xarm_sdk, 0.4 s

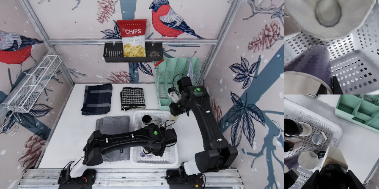R 286 -253 250, 25 10 -96, 41 -91 1, 43. L 112 -135 114, 5 -8 -100, -45 -89 5, 7. Camera -121 -63 896, 63 0 -77, 0 -100 0
right.set_servo_cartesian([286.4, -253.2, 250.1, 179.4, -15.6, 24.4])
right.set_gripper_position(415)
left.set_servo_cartesian([112.3, -134.9, 114.3, 177.0, -4.4, -26.3])
left.set_gripper_position(64)

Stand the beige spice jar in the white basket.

right.set_servo_cartesian([286.5, -253.2, 249.9, 179.3, -15.5, 24.3])
right.set_gripper_position(353)
left.set_servo_cartesian([112.1, -121.5, 96.1, 181.6, -2.0, -27.2])
left.set_gripper_position(0)
